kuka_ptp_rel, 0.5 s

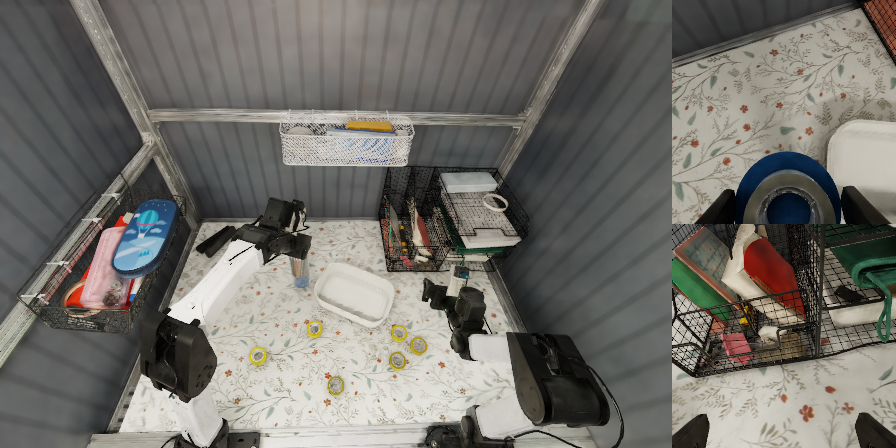R joints -4 90 22 47 -1 8, 391 -321 94, 92 -3 -38, -9 -98 -15, 90. L joints -21 106 98 -43 -2 0, 463 126 221, 59 -22 -77, -35 -94 0, 65. Camera -53 37 871, 67 -3 -74, -3 -100 2

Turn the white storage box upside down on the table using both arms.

L: PTP_REL {A1 -2.63, A2 -7.35, A3 -4.44, A4 -3.12, A5 -1.67, A6 -1.66}
L: GRIP(65.8)
